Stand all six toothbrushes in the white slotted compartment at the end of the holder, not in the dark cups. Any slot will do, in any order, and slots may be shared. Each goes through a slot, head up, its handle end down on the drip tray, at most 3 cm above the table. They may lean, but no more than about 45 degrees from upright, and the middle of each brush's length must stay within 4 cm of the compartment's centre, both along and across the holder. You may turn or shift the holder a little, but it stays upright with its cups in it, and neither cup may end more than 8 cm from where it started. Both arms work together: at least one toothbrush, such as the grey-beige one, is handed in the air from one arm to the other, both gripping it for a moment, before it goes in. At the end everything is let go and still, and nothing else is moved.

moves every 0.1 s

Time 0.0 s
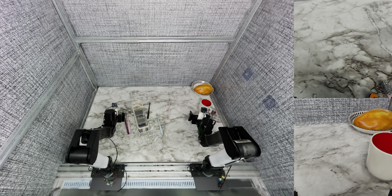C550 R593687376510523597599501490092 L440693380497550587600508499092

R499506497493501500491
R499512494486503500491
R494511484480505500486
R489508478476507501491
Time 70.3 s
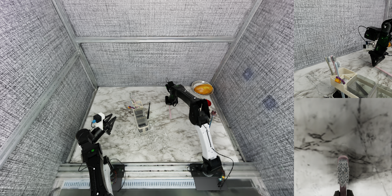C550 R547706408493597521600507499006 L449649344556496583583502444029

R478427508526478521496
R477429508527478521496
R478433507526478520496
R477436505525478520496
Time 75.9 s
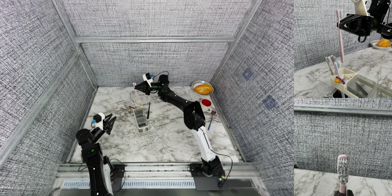C550 R479638392401491486486494599006 L449649344556496583583502444029

R501535501
R503547502498500499496
R505552502
R506552502
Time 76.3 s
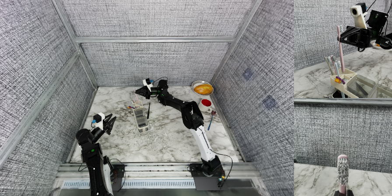C550 R478651392401492486486496599006 L449649344556496583583502444029

R507549501
R506536500
R506537500
R506539500500500499496
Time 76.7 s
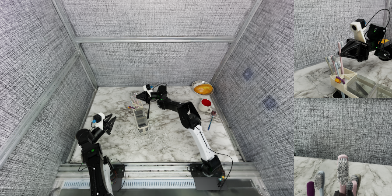C550 R479663392401492485486495599006 L449649344556496583583502444029

R506540500498500498496
R507541500497500497496
R506532501497500498496
R506524500
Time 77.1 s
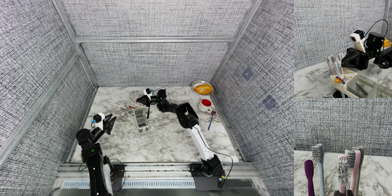C550 R479673392401493486486498599006 L449649344556496583583502444029

R507515501499500499514
R506513501498500498514
R506513501497500498511
R506512501497500498500
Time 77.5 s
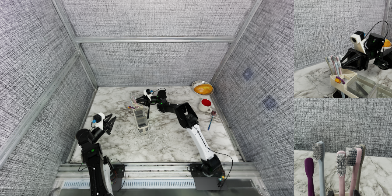C550 R479673392401492485486497599018 L449649344556496583583502444029

R506512501497500498500
R506512501497500498500
R511500501499500498500
R515485502501500499500
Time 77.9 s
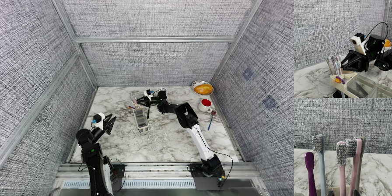C550 R480676392401493486486499599018 L449649344556496583583502444029

R521483506498505496500
R524482508495509493500
R527478506493514489500
R528474506494517487500
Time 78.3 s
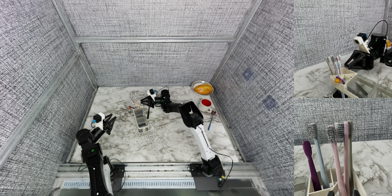C550 R488677394400502495495511599018 L449649344556496583583502444029

R530473504493519486540
R532474503493520485540
R533480501492520484523
R535485500491521483500
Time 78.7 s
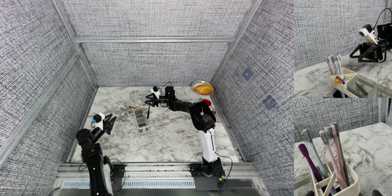C550 R496672394402515511514518597058 L449649344556496583583502444029

R535489499491521482500
R536492498491521482500
R529500496491521482500
R523508494490521482500
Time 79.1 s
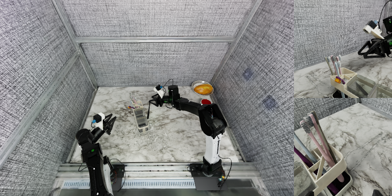C550 R506672394412536531541525588059 L449649344556496583583502444029

R515514500490522482500
R510515507490522483500
R504519507490521483500
R502519509490520484500
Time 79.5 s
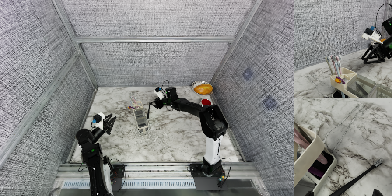C550 R510681396428556542562524574059 L449649344556496583583502444029

R501520511490520484500
R501525510488521483500
R501525509487521483500
R500521508488521483500
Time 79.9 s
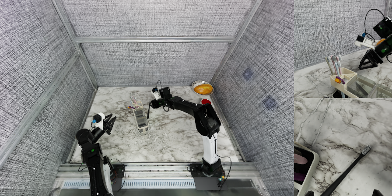C550 R509690400447572546579520558059 L449649344556496583583502444029

R501519508489521484500
R502519507489521484500
R502521506488520484500
R503521506488520483500
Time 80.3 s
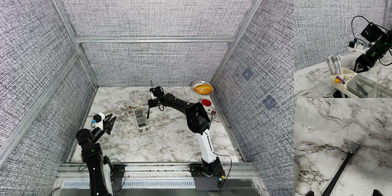C550 R508698404468583546591513540059 L449649344556496583583502444029

R502520505489519484500
R502519503489519484500
R502518501491515487500
R503515500493511490500
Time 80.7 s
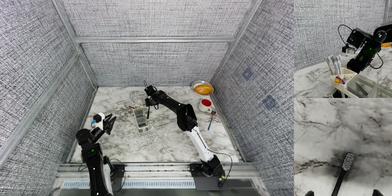C550 R506705409485589543597504525059 L449649344556496583583502444029

R506511495494508492500
R505505497497505495500
R503501500500503498500
R501499502
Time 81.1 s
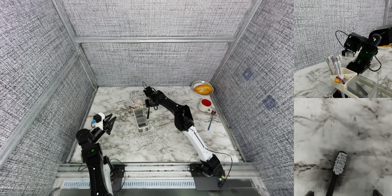C550 R507709409492591540598501520059 L449649344556496583583502444029

R500500505
R499502506502501500500
R498502504
R497500503501500500500
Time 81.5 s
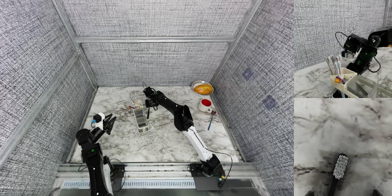C550 R507711410491591540598501520059 L449649344556496583583502444029

R498501502
hold
hold
hold
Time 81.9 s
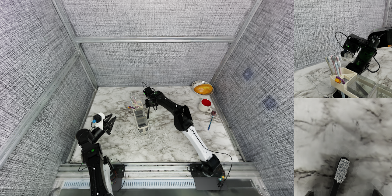C550 R506711411491591541598501520059 L449649344556496583583502444029

hold
R501503502
R503505505498501499500
R503505504498501499460
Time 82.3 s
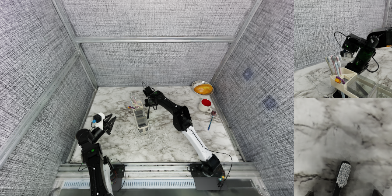C550 R505711412491591541598501519050 L449649344556496583583502444029

R505505501498500499460
R507505497497500499460
R506505496497500499480
R506506494496500498492
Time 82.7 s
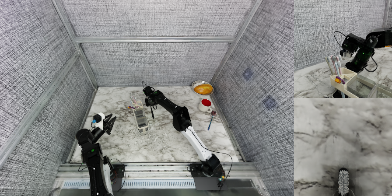C550 R505710413491590542598501519007 L449649344556496583583502444029

R506506494496500498495
R506506494497500499495
R505505495497500499495
R499494495500499501495
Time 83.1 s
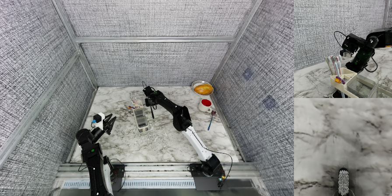C550 R505710413491590543598501519006 L449649344556496583583502444029

R493482494502498503495
R491471493506494508495
R489460492509491513495
R489448489513487518495
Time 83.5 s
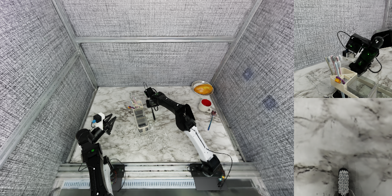C550 R507710408487590541597504522006 L449649344556496583583502444029

R486437494518484523495
R484426500522483526495
R480427511522487523495
R477433518520491519495
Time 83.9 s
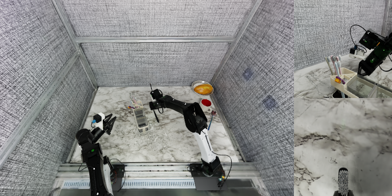C550 R509704402470585544593516533006 L449649344556496583583502444029

R478435512520490519495
R484437501519488521495
R488430494520485523495
R486427504521488521495
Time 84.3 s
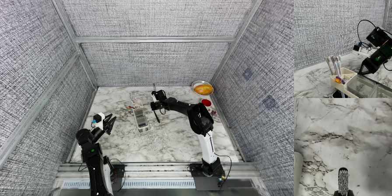C550 R509700399458579545588524540006 L449649344556496583583502444029

R482419508523487523495
R481419505524486524495
R483421498524484526495
R485417498525483527495
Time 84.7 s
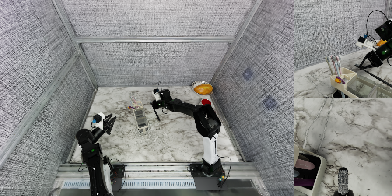C550 R507689397439564547578534553006 L449649344556496583583502444029

R484424502522487522495
R483420502523486522495
R483419500524485523495
R487429498521488520495
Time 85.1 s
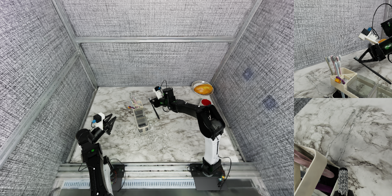C550 R505679397425548546565540564006 L449649344556496583583502444029

R488429499521488521495
R487428499521486522495
R485420501524484525495
R484416504525484527495
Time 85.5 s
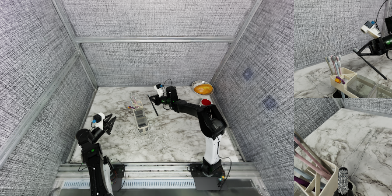C550 R503669398414530542552542575006 L449649344556496583583502444029

R483420504525484527495
R482425503524484526495
R482430502523484525495
R484431501522484525495
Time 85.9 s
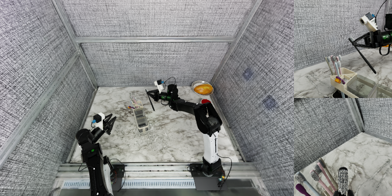C550 R499658401406506533533541585006 L449649344556496583583502444029

R480432499522484525495
R477434496522483524495
R473440496522484524495
R473446495520485522495
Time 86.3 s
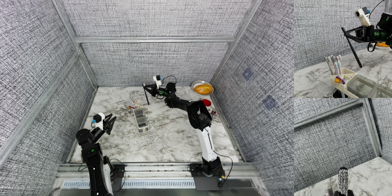C550 R492648406404483520514533593006 L449649344556496583583502444029

R480456491516488517495
R480464488511491512495
R482468488509495508495
R482470491508497506495
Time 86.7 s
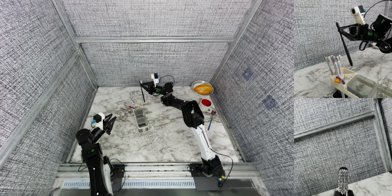C550 R487644407404473512505528596006 L449649344556496583583502444029

R483475493506498505495
R484480496504499504495
R486483498503500504495
R487484498503501503495
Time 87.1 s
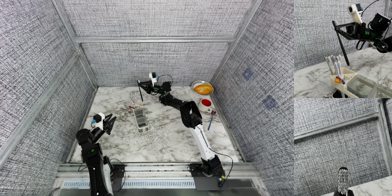C550 R484643407404473510503527596006 L449649344556496583583502444029

R488482498503501504495
R489480496505501504495
R490478495507501505495
R492479495507501505495
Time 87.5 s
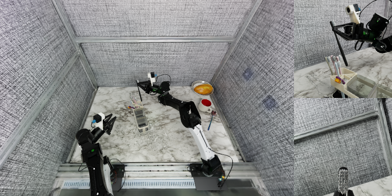C550 R482643408404473511503528596006 L449649344556496583583502444029

R493479495507501505495
R495479494506501504495
R495480494506501504495
R495479494506501504495
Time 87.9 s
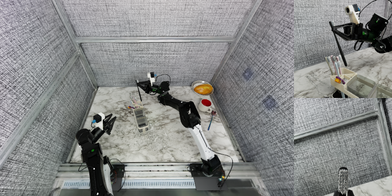C550 R481643408404473511503528596006 L449649344556496583583502444029

R495479493507501505495
R496480493506501504495
R498485495505501503495
R501491498503501502495
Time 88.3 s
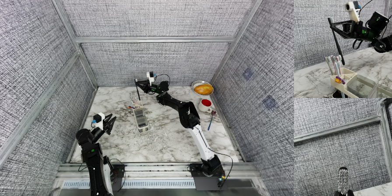C550 R479640407405470510503524597006 L449649344556496583583502444029

R503492499
R503493499
R502494500
R502495500
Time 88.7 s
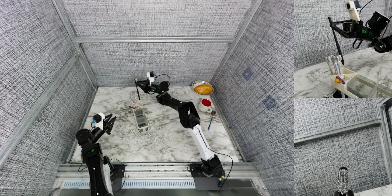C550 R480639406405469510503523597006 L449649344556496583583502444029

R502496500
R501496500
R501497499
R501496499
R501497499
R501497499
R500497499
R500497499
R500497499
R500497499
R500497499
R500497499
R499502498
R498507498501501501495
R498514497502503502495
R498520496503505502495
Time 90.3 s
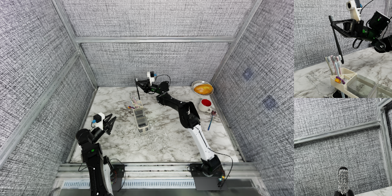C550 R480639406406468511504521598006 L449649344556496583583502444029

R500528493504507502495
R501528489505508502495
R503532488505507502495
R503534488505507502495
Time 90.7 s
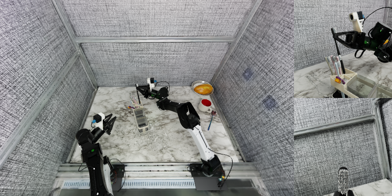C550 R480649404406468516510521597006 L449649344556496583583502444029

R503534490504506502495
R502540491501503500495
R501546491
R500547492498500499495
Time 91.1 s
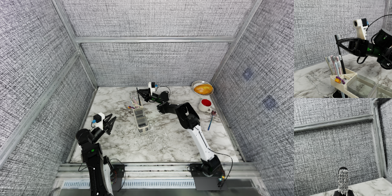C550 R482655401408466518513517598006 L449649344556496583583502444029

R499554494496500498495
R498561495494500496495
R497559497493500496495
R497554498493500496495
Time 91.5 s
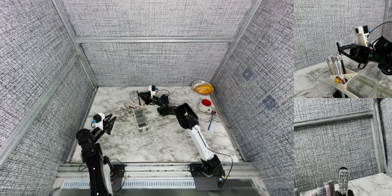C550 R483662400408467519513518598006 L449649344556496583583502444029

R497544498494500496517
R498538498495500497517
R497535498495500497513
R497535498495500497500
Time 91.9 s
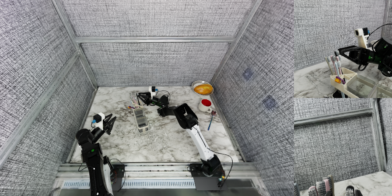C550 R483663400408467519513518597022 L449649344556496583583502444029

R497535499495500497500
R497535499495500497500
R505523499498499497500
R513504498501499498500
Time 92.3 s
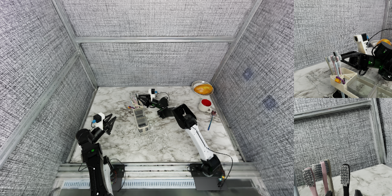C550 R482671399407470520514522597022 L449649344556496583583502444029

R523493497504500494500
R529490495505501490500
R540477495506502486514
R545462495509503486514
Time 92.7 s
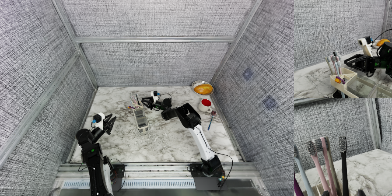C550 R491675397404482523518522596031 L449649344556496583583502444029

R538459495509502488508
R538455492510502487516
R539459490508502484515
R538463489506502484508
